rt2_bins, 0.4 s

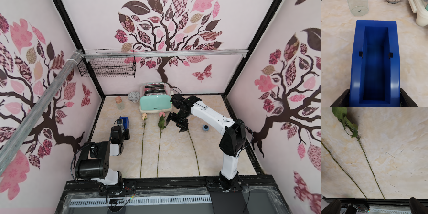R 298 -31 169, -4 31 -95, -41 -87 -27, 88. L 352 324 49, 83 7 -56, 6 -100 -4, 56. Camera -128 70 884, 64 -2 -77, -3 -100 0

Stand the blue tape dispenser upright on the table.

0 128 128 128 128 128 128 20 128 128 126 127 128 128 214
